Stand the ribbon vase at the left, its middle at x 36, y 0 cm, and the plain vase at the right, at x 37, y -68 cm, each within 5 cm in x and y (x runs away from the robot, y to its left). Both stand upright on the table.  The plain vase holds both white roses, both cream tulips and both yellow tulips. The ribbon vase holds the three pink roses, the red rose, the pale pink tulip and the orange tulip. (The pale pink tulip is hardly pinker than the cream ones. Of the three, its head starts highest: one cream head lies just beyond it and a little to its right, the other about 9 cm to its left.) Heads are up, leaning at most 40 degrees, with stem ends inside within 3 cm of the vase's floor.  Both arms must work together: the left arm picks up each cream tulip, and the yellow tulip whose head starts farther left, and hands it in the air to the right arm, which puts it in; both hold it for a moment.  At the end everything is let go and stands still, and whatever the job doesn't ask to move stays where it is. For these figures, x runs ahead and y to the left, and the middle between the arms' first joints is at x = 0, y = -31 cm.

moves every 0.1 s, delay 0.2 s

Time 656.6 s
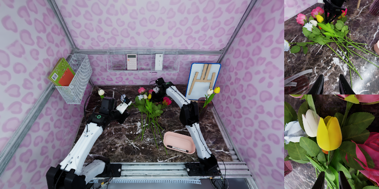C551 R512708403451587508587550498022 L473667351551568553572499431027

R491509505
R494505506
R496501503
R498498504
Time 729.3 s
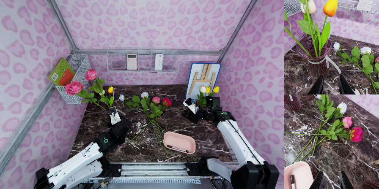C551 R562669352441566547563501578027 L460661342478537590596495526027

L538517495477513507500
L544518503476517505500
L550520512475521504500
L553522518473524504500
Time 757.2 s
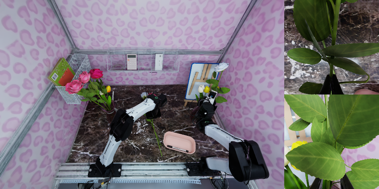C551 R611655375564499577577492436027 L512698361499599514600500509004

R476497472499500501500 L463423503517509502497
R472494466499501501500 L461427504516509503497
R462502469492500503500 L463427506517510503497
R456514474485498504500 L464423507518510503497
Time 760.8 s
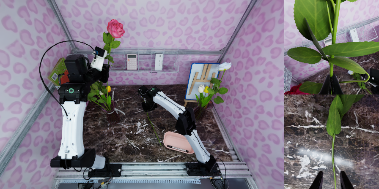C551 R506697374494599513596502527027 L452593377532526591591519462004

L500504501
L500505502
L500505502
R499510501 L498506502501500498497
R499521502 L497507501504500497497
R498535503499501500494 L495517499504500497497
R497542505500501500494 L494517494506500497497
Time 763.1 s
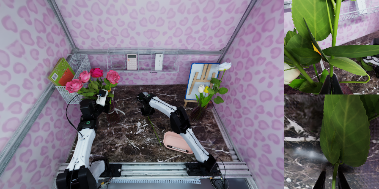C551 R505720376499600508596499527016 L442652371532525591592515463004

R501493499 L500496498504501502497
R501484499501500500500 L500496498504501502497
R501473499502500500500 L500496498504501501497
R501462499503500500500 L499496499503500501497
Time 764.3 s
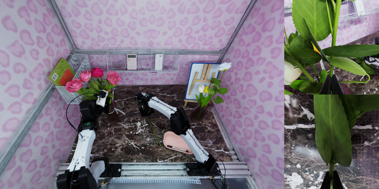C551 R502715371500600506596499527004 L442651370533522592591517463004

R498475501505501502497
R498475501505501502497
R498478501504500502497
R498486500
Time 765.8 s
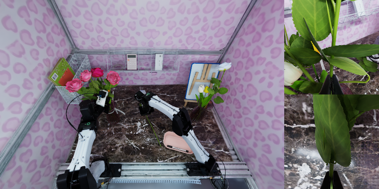C551 R502708372497599511596500526004 L442651371533522592591517463004

R501505499
R501504499
R504493499501502499497 L501500500500500500524
R508481499503505500497 L501499500500500500524
R517458498506508501497 L501500500500500500518
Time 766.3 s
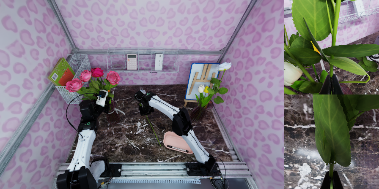C551 R502707372497599511596500526004 L442651371533522592591518464009

R524436498510512502497 L501501499
R531414500514513503497 L498500489
R536403503517515504497 L494499479
R543407503517514503497 L489498461
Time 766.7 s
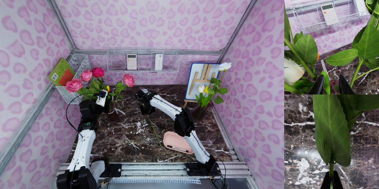C551 R505696371498599517598499520004 L441651371532521592592518465027

R549415504516514502497 L488502447497503499500
R553419506516513502497 L490509439495505499500
R555419507517512502497 L493514438493507498500
R556418506519511502497 L500520447491509496500
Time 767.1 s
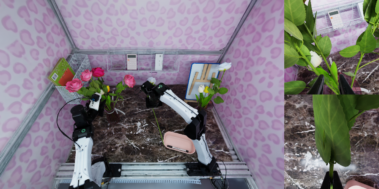C551 R516671371497595532600500509004 L433643358525515596593523472027

R558418506520510502497 L505522456490510494500
R560420506520508502497 L513520473492511493500
R562422507521507501497 L516514484494511494500
R564425508522505500497 L518507491496509496500
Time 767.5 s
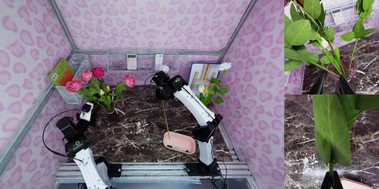C551 R532648374498588547600503499004 L427645344524519595594522472027

R564428507522504499497 L515505493497507497500
R566430508524503499497 L512503494498506497500
R566430510526502499497 L511503495498505497500
R567432512528501499497 L509502496499504497500
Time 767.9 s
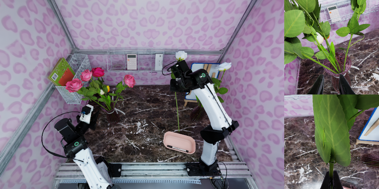C551 R551629377501578563600505493004 L429647343529521594592520467027

R564433516530500500497 L506501497
R562437520532498500497 L503500499
R560438524534496499497
R558441526537494499497
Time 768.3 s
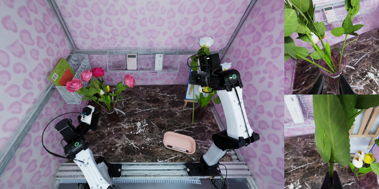C551 R575613380507562578599506487004 L432647342532521592592518464027

R556439526540493498497
R542445523537492497497
R529446519535491496497
R510452512528491496497
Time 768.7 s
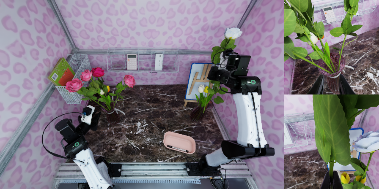C551 R599606386510542590598510484004 L432647342533520592591518464027

R498458504522492496497
R494462499517493497497
R495468495514495497497
R497473494511497497497
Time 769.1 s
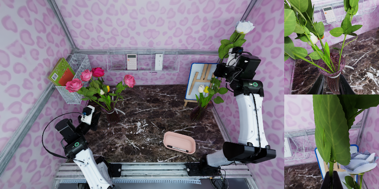C551 R602601391505528596599511491004 L432647342533520592591518464027

R499476494510498497497
R500478494508498498497
R500485497506499499497
R500493500503499499497
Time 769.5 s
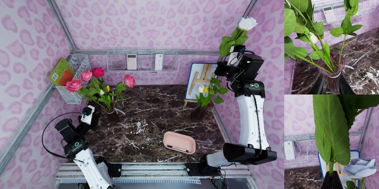C551 R601596390503521598599510494004 L432647342533521592591518464027

R499499502
R500502502
R500503501
R500504501
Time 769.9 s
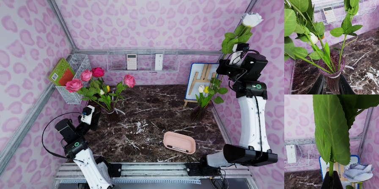C551 R601594389503518598599509496004 L432647342533520592591518464027

R500504501
R501504501
R501503501
R500503501
R500503501
R501503501
R501516499
R502528497
R502542493
R503538489504500500497
R502535486508500499497
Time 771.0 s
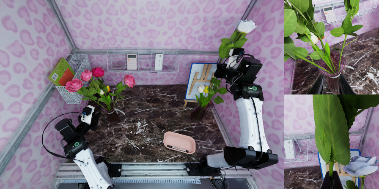C551 R602607389503526597599510494004 L432647342532520592592518464027

R502534486510500498497
R502538487511500498497
R503544489509500498497
R503544490509500498497
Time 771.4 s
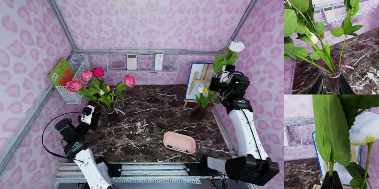C551 R602628384503526596599511494004 L432647342532520592592518464027

R503541491509499498497
R502527492510499498497
R502514495510499498497
R502508496509500498497
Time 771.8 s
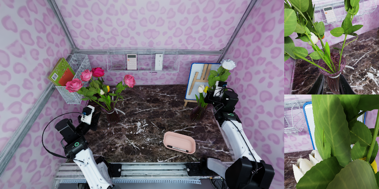C551 R603649380502526597599511495004 L432647342532520592592518464027

R504512497506501499497
R504510498503501499497
R504507499
R504506499
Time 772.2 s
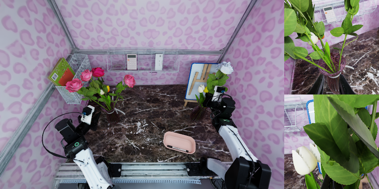C551 R602651379501518598599510497004 L432647342532520592592518464027

R503506499
R503506499
R504506500
R503505500
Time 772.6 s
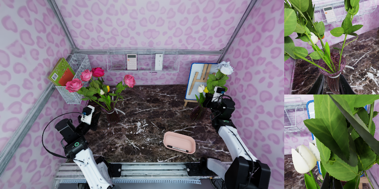C551 R602651379501517598599510497004 L432647342532520592592518464027

R503505500
R502505500
R502505500
R502505500
R502504500
R502505500
R501504500
R501504500
R501504500
R501504500
R501504500
R501504500
R501503500
R500503500
R500503499
R500503499
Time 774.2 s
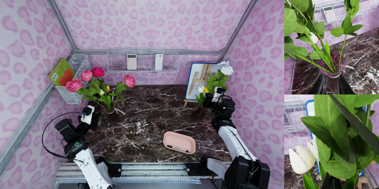C551 R603652379502517598599510496004 L432647342532520592592518464027

R500503499
R500503499
R500503499
R500502500499500500524
R500501500499500500524
R499500500500500500518
R497485501506498500500
R495473492510497500500
R494469482511497500500
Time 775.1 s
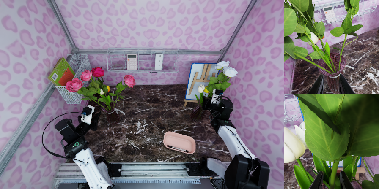C551 R605660378505527596599509492027 L432647342532520592592518464027

R492465464511497500500
R489459452512496500500
R488461445512495500500
R486467444510493500500
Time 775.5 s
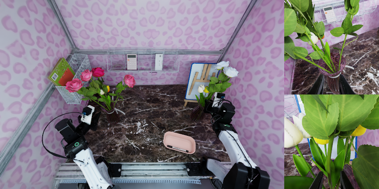C551 R606659368509527596599509489027 L432647342532520592592518464027

R484475454507492501500
R483480463505491501500
R482482480505490501500
R483484492505491501500
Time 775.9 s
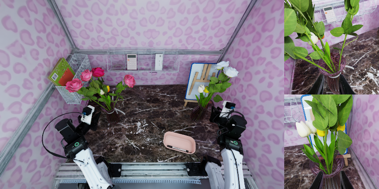C551 R607653350511522597599508487027 L432647342532520592592518464027

R483480499507491500500
R486475501509492499500
R486472501511493498500
R487471502511493498500
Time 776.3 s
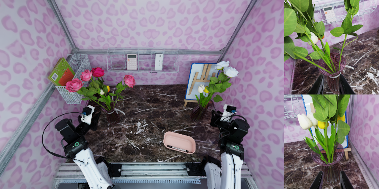C551 R606656348509527596599511488027 L432647342532520592592518464027

R489471502511494498500
R492475502509495498500
R496479502508497499500
R498483501506499499500
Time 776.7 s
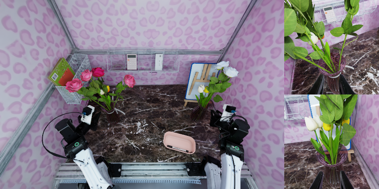C551 R603653348504523597599510493027 L432647342532520592592518464027

R500488501504500499500
R501495500
hold
R501502500
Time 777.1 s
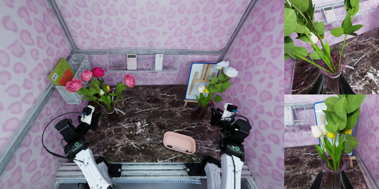C551 R603648348503516599599509496027 L432647342532520592592518464027

R501503500
R501503500
R501503500
R501503500
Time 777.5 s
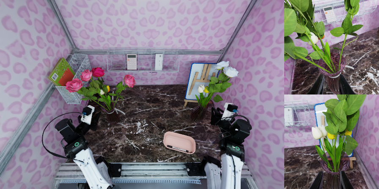C551 R603648348503516599599509496027 L432647342532520592592518464027

R501503500
R501502500
R501502500
R501502500
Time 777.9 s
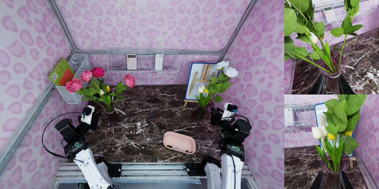C551 R602648348503516599599509496027 L432647342532520592592518464027

R501502500
R501502500
R501502500
R501502500
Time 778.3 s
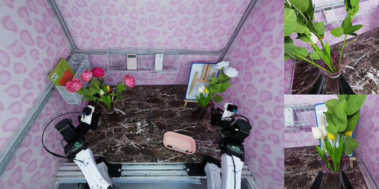C551 R602648348503516599599509496027 L432647342532520592592518464027

R501502500
done
